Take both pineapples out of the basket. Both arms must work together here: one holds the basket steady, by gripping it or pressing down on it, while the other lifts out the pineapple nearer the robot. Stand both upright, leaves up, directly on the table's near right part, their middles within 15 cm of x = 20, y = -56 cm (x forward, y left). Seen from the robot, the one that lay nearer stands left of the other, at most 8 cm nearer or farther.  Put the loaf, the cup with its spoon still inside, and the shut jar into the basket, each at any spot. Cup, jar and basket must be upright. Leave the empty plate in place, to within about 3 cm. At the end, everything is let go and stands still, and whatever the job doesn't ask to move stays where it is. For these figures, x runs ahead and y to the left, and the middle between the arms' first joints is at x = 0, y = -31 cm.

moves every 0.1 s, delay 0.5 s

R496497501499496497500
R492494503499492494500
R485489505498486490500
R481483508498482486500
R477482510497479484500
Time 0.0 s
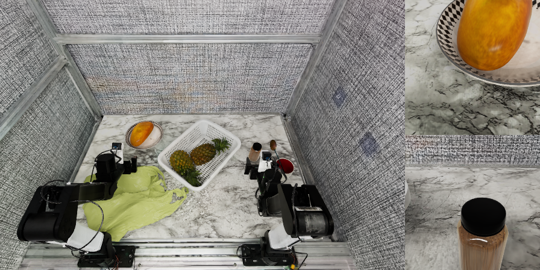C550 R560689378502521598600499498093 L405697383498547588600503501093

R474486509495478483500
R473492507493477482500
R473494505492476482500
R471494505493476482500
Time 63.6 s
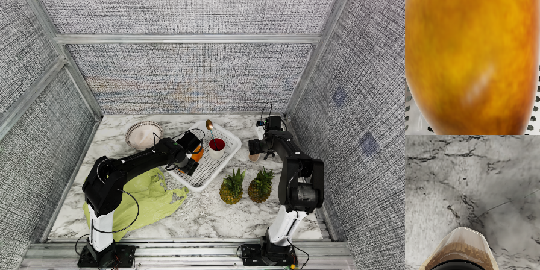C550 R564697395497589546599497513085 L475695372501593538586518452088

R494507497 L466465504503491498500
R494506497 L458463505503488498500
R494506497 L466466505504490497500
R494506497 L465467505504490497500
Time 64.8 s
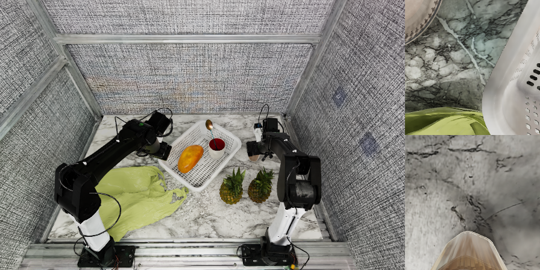C550 R563701395496590544599498514085 L444676375489593535596519479088

L484477501505499498500
L487478501505499498500
L488478501505500497500
L488479501504500497500
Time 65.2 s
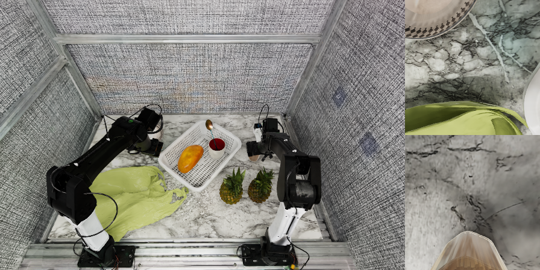C550 R563701395496590544599498513085 L436673376487593534597519487088

L488480501504500498500
L490480501504500498500
L494480501504500497500
L496480501505500497500
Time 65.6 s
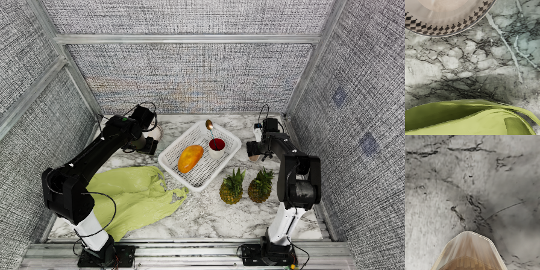C550 R563701395496590544599498513085 L431672376485593534598519489088

L497481501505501497500
L498482501505501497500
L498482501505501497500
L497482501505501497500
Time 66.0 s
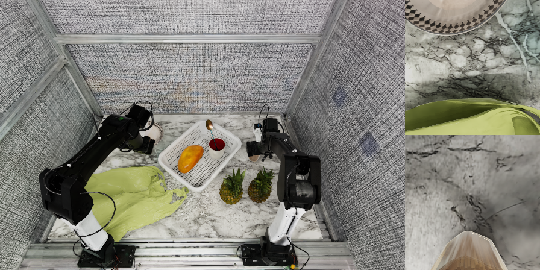C550 R563701395496590544599498513085 L428671376485593533598520491088

L498484501504500498500
L499489501503500498500
L501496500
L500502499
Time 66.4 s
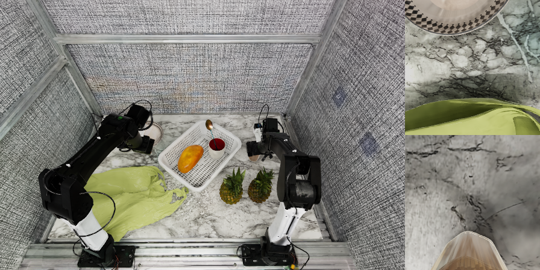C550 R563701395496590544599498513085 L428670376485593534598519491088

L500503499
L500503500
L499503500
L499503500
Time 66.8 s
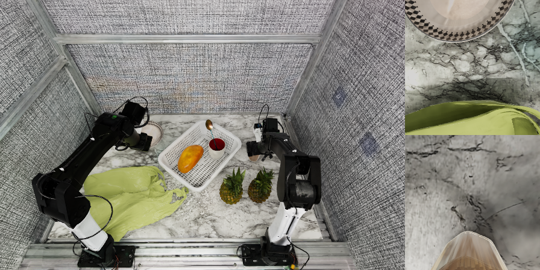C550 R563701395496590544599498513085 L428666377487592538598517492088

L499503500
L500503500
L500503500
L500503500
L500503500
L500503500
L500503500
L500503500
L500502500
L500502500
L500502500
R500499500500500500460 L500502500
R500499500500500500460 L500502500
R500499500500500500460
R500499500500500500460
R500499500500500500460
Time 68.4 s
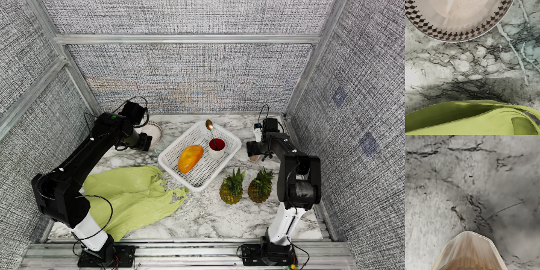C550 R563701395496590544599498513085 L427666377487592538598517492088

R500499500500500500460
hold
hold
hold
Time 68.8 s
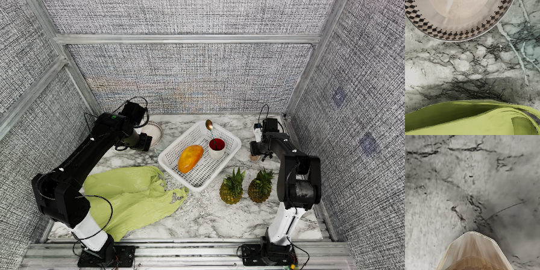C550 R563701395496590544599498513050 L427666376487592538598517491088

hold
R500486500
R500473500
R496452500
R492437497501501500490
R487427493501502500490
R485423487500504500490
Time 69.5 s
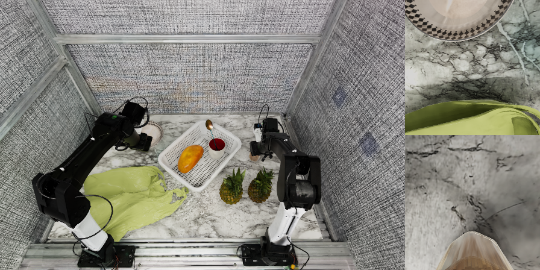C550 R563701395496590543599498513050 L427666377487592537598517491088

R478427482500508500490
R472435477498513500490
R466456473497518500490
R465472473497522500490
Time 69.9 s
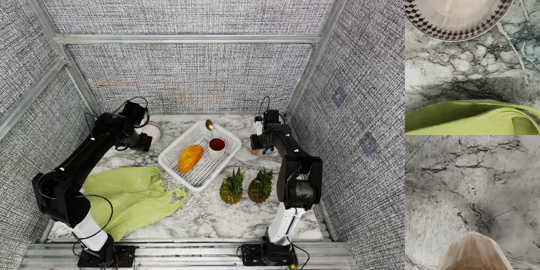C550 R561689398496590544599498514050 L427666377487592537598517491088

R473486476497522500490
R476490479498523499490
R476490484501524499490
R472492486502524499490
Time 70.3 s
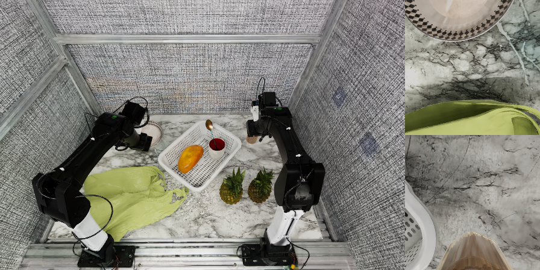C550 R551667397497589546600498509050 L427666377487592537598517491088

R468499487502523500490
R469504488503523500490
R471506489503523501490
R471504489504525501490
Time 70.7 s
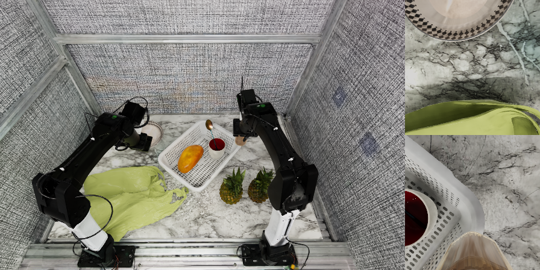C550 R538662391504590543600498494050 L427666377487592537598517491088

R470502491505528501490
R480501493504525501490
R483508492503526500490
R485515491501528499490
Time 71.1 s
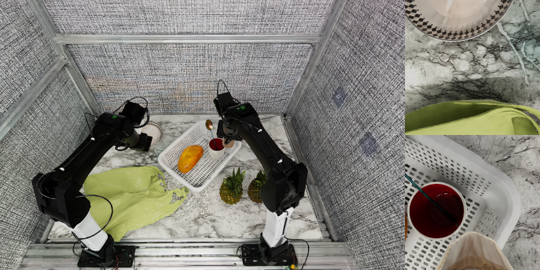C550 R524662387510590543598499478050 L427666377487592537598517491088

R492513494501523498490
R495522494501519497490
R502529493500516497490
R506536496501513496490
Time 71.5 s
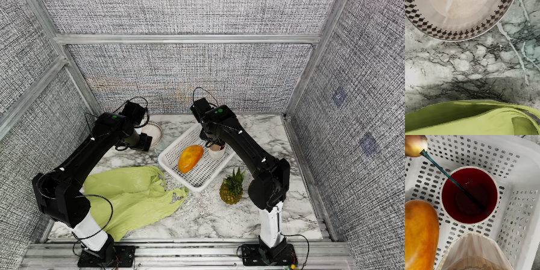C550 R510663384515589542592503461050 L427666377487592537598517491088

R506544499500510495490
R505545502501507496490
R505540505502506496490
R505529505503504497490
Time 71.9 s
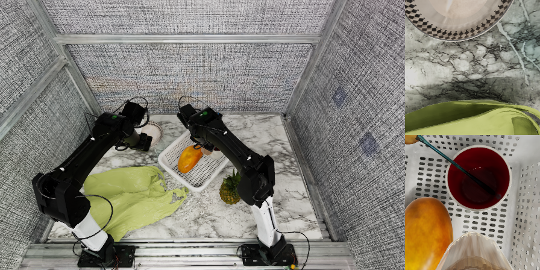C550 R504669382521590538583504444050 L427666377487592537598517491088

R505525505503504496490
R505523504502503496490
R506523503501503495490
R507523501500503494490
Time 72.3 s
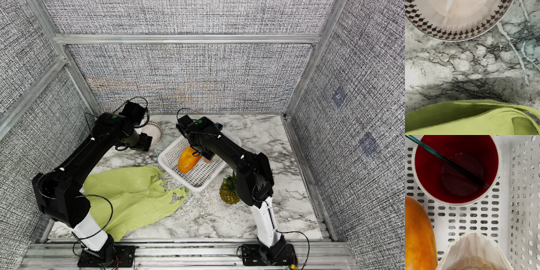C550 R505682380526591533578500437050 L427666377487592537598517491088

R508521500500503494490
R509517500500502494490
R509515499501502494490
R509514499501502494490
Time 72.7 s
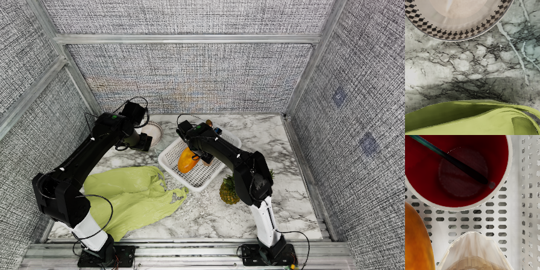C550 R504689381527591533576502435050 L427666377487592537598517491088

R510515499500502494490
R509515499500502494490
R510513499500501494490
R510510498500501494490
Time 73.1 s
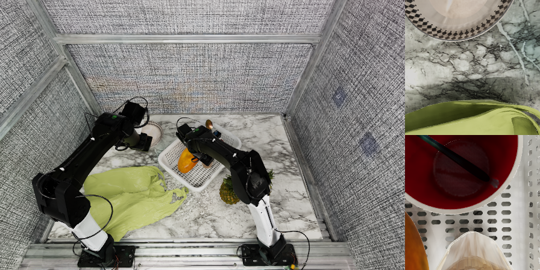C550 R504694381528591532575500434050 L427666377487592537598517491088

R510508498500501494490
R510506498500501494490
R510506498500501494490
R510506498500501494490
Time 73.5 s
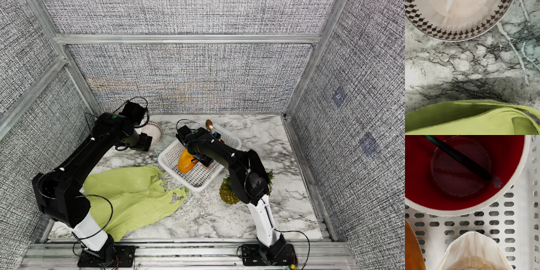C550 R504697381528591532575500433050 L427666377487592537598517491088

R509505498500501495490
R507504498499501497490
R504501499
R502500499
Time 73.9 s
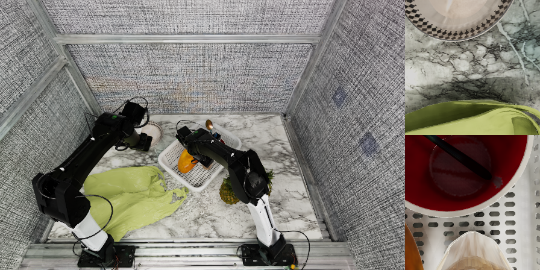C550 R504698381529590532575500433050 L427666377487592537598517491088

R502500499
R502500499
hold
hold
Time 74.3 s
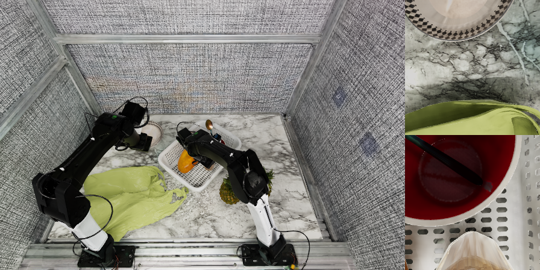C550 R506699381532589532574497433050 L427666377487592537598517491088

hold
R501500499499500499523
R501500499499500499523
R500500499500500500521
R499499502
R498498503
R498498503
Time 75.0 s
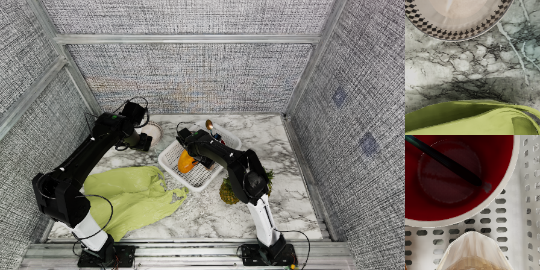C550 R506699381533589532574497433050 L427666377487592537598517491088

R498498502
R498498502
R498490500
R498482498
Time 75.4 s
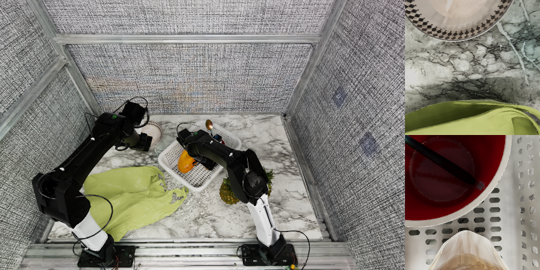C550 R507700380534589530574495433072 L427666377487592537598517491088

R497469497
R495456496
R494445494502499502500
R495441489502497502500
R496436485505494505500
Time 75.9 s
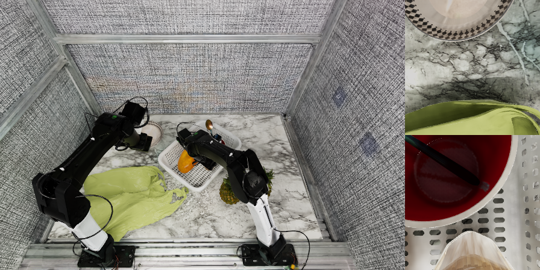C550 R506700381533589531574496433072 L427666377487592537598517491088

R496430483510491509500
R494426483512490511500
R492428485512490512500
R491445489508491508500
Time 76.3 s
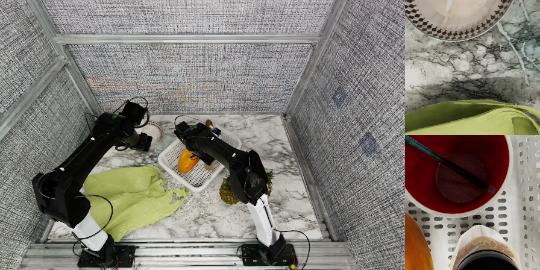C550 R504688382531589533574499433072 L427666377487592537598517491088

R491459492504493505500
R494475493501494503500
R496486493500496502500
R497496494499496500500
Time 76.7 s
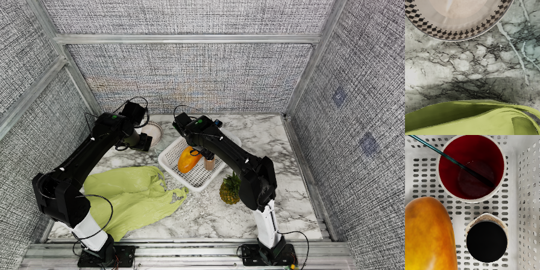C550 R502669379522587543577512437072 L427666377487592537598517491088

R497497494499496501500
R497497495499496501500
R497497495499497501500
R497495495499497501500
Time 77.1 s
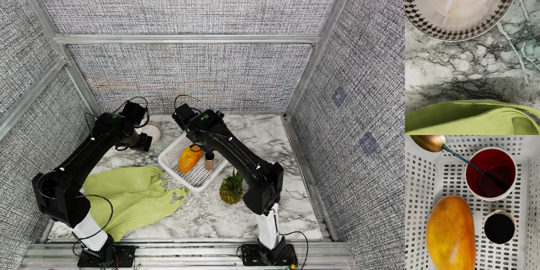C550 R500657377515585550579521442072 L427666377487592537598517491088

R497495496
R499495497
R499494499
R500494500
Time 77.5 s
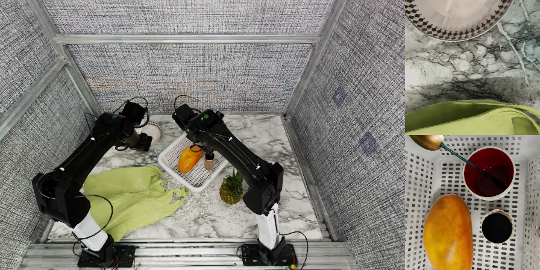C550 R500657377515586549579519442072 L427666377487592537598517491088

R500494501
R500496501
hold
hold
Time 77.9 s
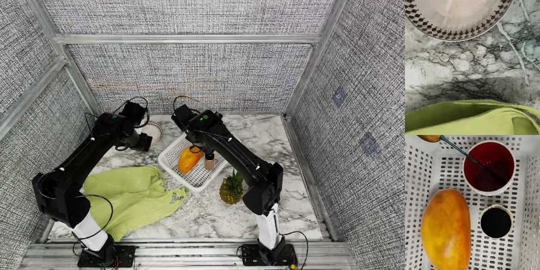C550 R500657376514587548581518444072 L427666377487592537598517491088

hold
hold
hold
hold
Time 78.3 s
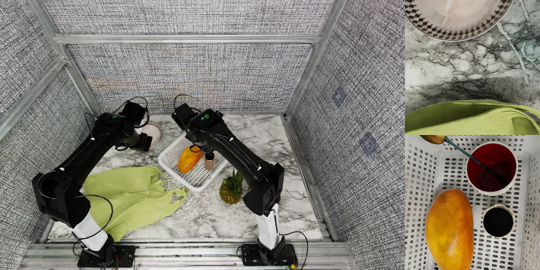C550 R499656376513586549581520444072 L427666377487592537598517491088

hold
hold
hold
hold
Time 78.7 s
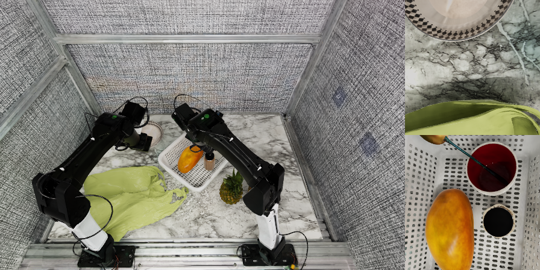C550 R499656376513586549581520444072 L427666377487592537598517491088

hold
hold
hold
hold
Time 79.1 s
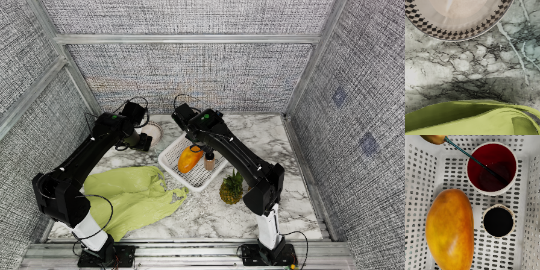C550 R499656376513586549581520444072 L427666377487592537598517491088

done
